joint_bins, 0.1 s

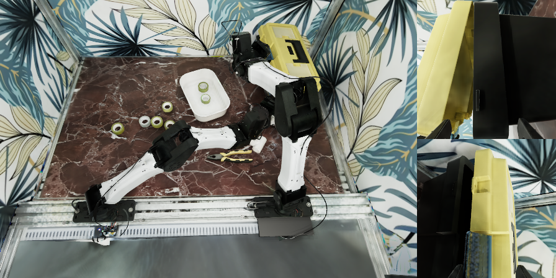R joints 17 115 88 -5 51 -45, 549 -272 203, 73 -59 -35, 6 -45 89, 45. L joints -65 157 122 33 -26 89, 374 -319 122, 77 -63 -5, -4 3 -100, 61. Camera -174 -34 842, 47 -2 -88, -3 -100 1

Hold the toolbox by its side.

128 128 128 128 128 128 126 128 128 128 128 128 128 176
